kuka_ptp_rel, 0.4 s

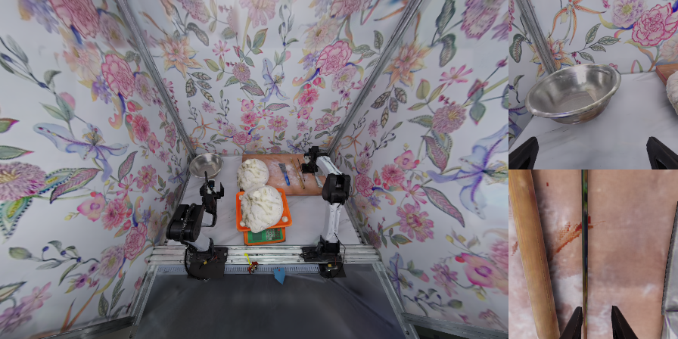R joints -3 134 116 -56 -1 -5, 522 -322 60, 29 1 -96, 4 -100 0, 26. L joints -2 91 12 72 -12 10, 369 324 131, 98 16 -9, 14 -97 -20, 93. Camera -127 59 893, 63 0 -78, 0 -100 0

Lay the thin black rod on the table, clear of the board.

R: PTP_REL {A1 0.03, A2 0.32, A3 -3.22, A4 4.22, A5 -0.16, A6 0.15}
R: GRIP(24.8)
